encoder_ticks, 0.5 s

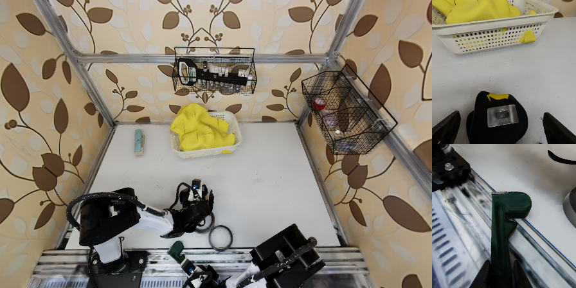R joints 117 104 36 7 51 53, -28 35 23, 55 62 -56, 76 -65 2, 24. L joints -69 103 35 28 -52 -31, 256 12 73, 90 -16 -40, -18 -98 0, 91. Camera -125 -55 859, 63 0 -77, -1 -100 0
3375,3233,2456,2122,2624,2656,24,1267,3221,2442,2371,1455,1691,91

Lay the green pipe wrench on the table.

3367,3177,2466,2070,2617,2632,0,1432,2816,2522,1723,1773,1397,92
